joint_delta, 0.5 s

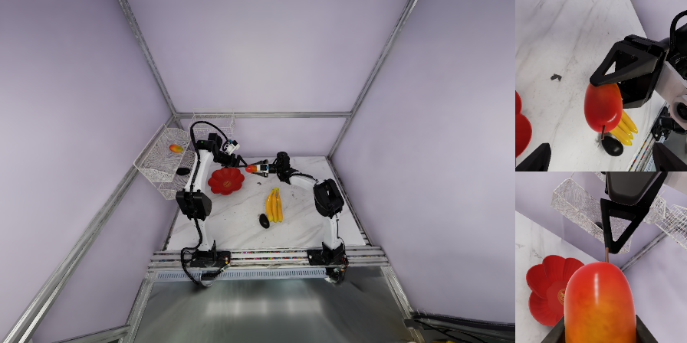R joints 27 120 88 22 -56 -47, 425 82 228, 11 99 -11, 78 -2 62, 45. L joints -5 113 125 -83 46 13, 404 149 283, 18 -73 -66, -50 -64 59, 79. Camera -135 64 872, 64 -1 -77, -2 -100 0

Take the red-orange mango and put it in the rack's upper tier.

R500500500500500500455 L447478394650468417501
